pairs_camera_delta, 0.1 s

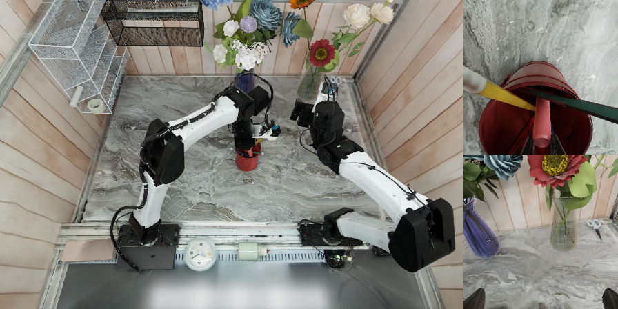R 262 -164 803, 7 -69 72, 99 14 4, 94. L 54 -30 872, 17 48 86, 4 87 -49, 13. Camera 881, 0 -48 -88

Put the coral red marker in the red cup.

R: position x=+0 y=+0 z=+0 | L: position x=+10 y=+18 z=+24 rotation rx=-1.5 ry=+0.9 rz=+0.5 grip=-13
